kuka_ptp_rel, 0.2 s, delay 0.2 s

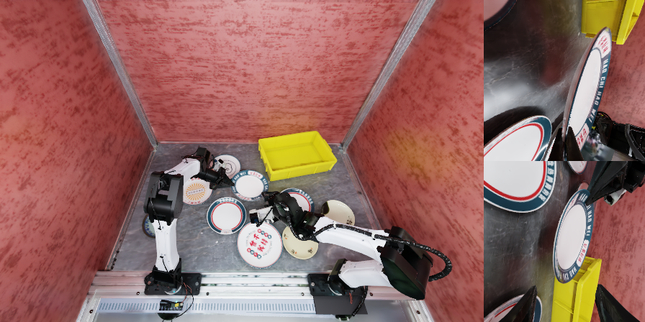R joints 49 77 38 5 15 -76, 288 -49 134, 73 42 -54, 50 23 84, 57. L joints -9 120 86 -45 55 -18, 390 100 94, -4 -83 -56, 7 -56 83, 4. Camera -121 59 889, 64 -1 -77, 0 -100 1

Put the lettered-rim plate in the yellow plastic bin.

R: PTP_REL {A1 -0.11, A2 -0.11, A3 -0.15, A4 0.18, A5 -0.24, A6 -0.36}
R: GRIP(56.8)
L: PTP_REL {A1 0.05, A2 0.29, A3 0.57, A4 -0.69, A5 0.11, A6 0.40}
L: GRIP(0.0)
